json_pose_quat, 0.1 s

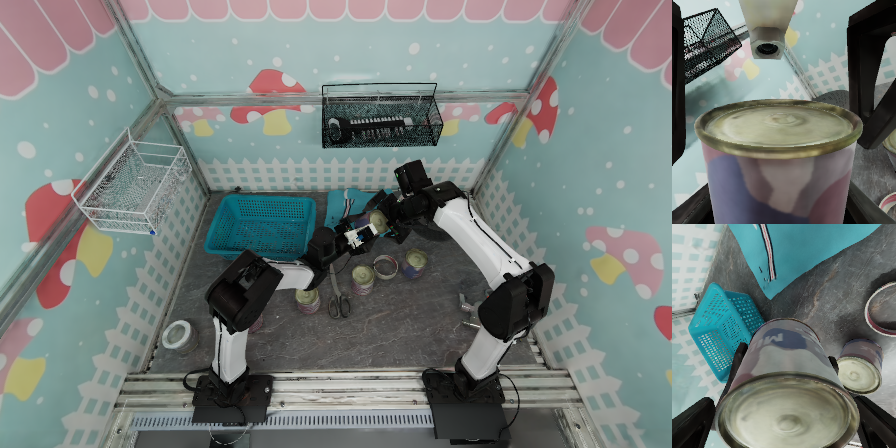R 387 -86 246, 35 46 -82, -52 -63 -58, 92. L 406 -66 204, 63 -78 0, -64 -52 -56, 74. Camera -118 42 881, 62 -1 -79, -1 -100 1
{"right": {"position": [0.387, -0.086, 0.246], "rotation": [0.290, -0.899, 0.317, -0.090], "gripper": 0.092}, "left": {"position": [0.406, -0.066, 0.204], "rotation": [0.104, 0.518, -0.480, 0.700], "gripper": 0.074}}

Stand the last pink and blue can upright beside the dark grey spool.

{"right": {"position": [0.391, -0.086, 0.243], "rotation": [0.288, -0.898, 0.318, -0.094], "gripper": 0.093}, "left": {"rotation": [0.104, 0.518, -0.481, 0.700], "gripper": 0.033}}
